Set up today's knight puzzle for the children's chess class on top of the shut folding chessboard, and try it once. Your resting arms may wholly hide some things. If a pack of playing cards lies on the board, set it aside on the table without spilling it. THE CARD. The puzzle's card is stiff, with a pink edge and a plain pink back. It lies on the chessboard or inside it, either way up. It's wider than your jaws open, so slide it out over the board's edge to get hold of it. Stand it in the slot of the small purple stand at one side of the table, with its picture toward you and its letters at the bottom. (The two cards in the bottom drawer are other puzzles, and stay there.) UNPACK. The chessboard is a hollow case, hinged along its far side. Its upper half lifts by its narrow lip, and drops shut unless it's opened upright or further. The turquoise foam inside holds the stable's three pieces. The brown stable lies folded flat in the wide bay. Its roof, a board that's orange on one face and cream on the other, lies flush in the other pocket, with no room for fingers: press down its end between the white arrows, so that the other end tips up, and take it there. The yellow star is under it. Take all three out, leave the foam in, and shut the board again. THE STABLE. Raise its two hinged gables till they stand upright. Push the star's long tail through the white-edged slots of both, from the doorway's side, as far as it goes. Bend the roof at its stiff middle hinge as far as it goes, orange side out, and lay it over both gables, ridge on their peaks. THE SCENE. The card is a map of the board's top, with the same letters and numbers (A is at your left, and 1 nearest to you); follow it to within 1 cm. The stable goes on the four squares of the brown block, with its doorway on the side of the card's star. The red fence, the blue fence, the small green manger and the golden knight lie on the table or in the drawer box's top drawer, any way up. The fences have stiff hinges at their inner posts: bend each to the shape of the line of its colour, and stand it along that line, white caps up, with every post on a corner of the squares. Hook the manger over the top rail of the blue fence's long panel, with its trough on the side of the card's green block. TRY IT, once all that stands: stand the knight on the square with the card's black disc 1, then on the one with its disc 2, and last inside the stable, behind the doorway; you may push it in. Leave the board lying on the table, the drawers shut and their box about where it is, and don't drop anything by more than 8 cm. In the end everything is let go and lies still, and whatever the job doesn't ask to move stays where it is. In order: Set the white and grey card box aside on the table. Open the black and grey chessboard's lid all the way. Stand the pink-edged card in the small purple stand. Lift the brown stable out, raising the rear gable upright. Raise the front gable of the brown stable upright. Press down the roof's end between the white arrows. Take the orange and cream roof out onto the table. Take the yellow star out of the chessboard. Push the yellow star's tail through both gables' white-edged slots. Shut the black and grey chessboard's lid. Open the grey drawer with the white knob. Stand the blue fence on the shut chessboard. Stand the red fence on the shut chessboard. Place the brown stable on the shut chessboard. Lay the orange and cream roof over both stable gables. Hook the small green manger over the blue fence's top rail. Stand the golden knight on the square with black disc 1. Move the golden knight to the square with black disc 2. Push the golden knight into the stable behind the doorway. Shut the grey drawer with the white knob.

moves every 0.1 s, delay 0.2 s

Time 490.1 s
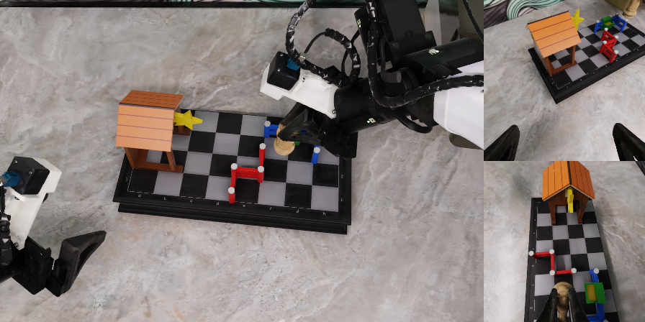C561 R514646343429568514518498598011 L449650315548557567581500442092

R500514497497501497490
R501509498
R501504499
hold
hold
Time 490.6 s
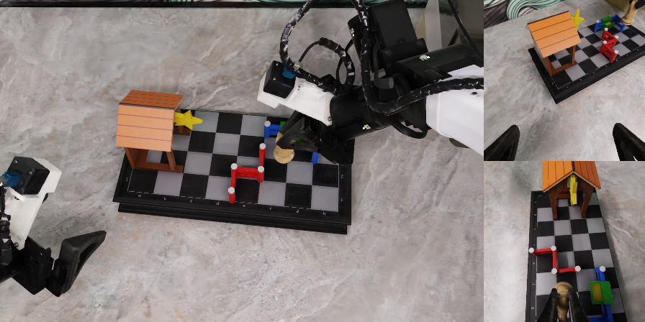C561 R514650342431571512518501598011 L449650315548557567581500442092

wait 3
R499506500
R498512501
R498518502
R497521503
R497521504
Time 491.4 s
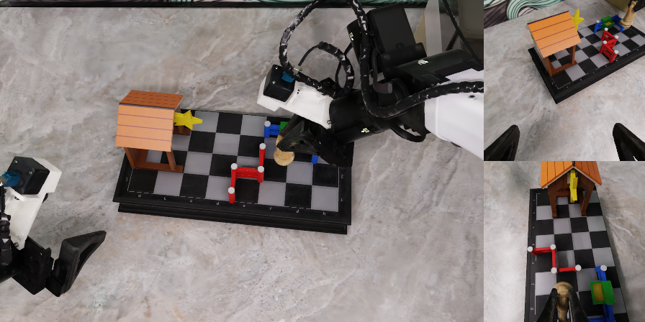C561 R514653342431571513518500598011 L449650315548557567581500442092

R496519504
R495515505
R495513506
R496511505
R497510504
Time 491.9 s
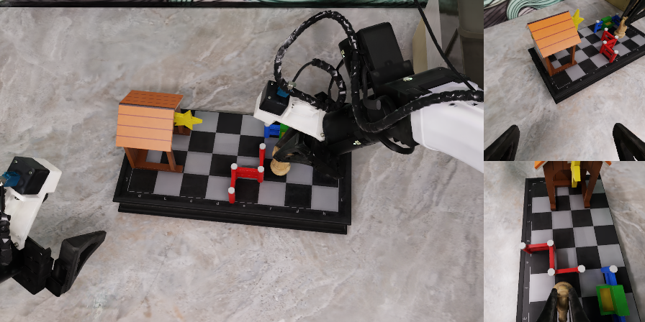C561 R513660343431571512518501598011 L449650315548557567581500442092

R498509502
R499508502
R499508501
R499507501
R499506501
